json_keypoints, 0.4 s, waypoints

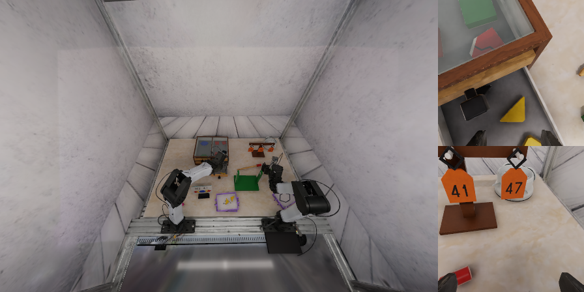R 382 -342 95, 89 -26 -37, -25 -96 8, 88. L 376 34 95, 52 -26 -81, -45 -89 0, 46. Camera -117 59 902, 65 -1 -76, -1 -100 0
{"right": {"points": [275.0, -310.1, 139.8, 395.6, -289.5, 91.1, 368.1, -393.9, 99.3]}, "left": {"points": [313.4, 65.6, 192.8, 361.0, 4.7, 95.2, 391.1, 64.0, 95.5]}}

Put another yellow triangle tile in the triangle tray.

{"left": {"points": [317.5, 62.7, 150.3, 364.6, 1.6, 52.4, 394.9, 61.5, 52.7]}}
